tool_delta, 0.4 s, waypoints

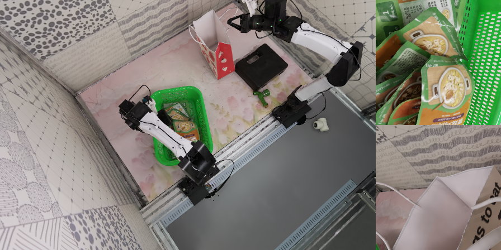R 190 715 697, -86 34 37, 50 50 71, 3. L -90 848 285, 36 88 32, 82 -46 34, 40. Camera 1033, 1 95 31, 100 -1 0

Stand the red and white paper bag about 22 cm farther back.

R488517502512513514497 L505499501484498498499
